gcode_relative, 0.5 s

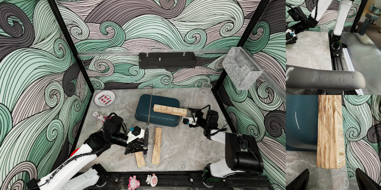R 380 -260 108, 80 46 -39, 49 -12 86, 81. L 97 44 264, -16 -93 -32, -98 12 16, 27. Camera -141 35 897, 67 3 -74, 1 -100 -3

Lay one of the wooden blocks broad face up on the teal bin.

T1 G91 G1 X8.8 Y5.5 Z32.8 A5.4 B17.3 C2.0 S80.8
T2 G91 G1 X0.0 Y0.0 Z0.0 A0.0 B0.0 C0.0 S0.0
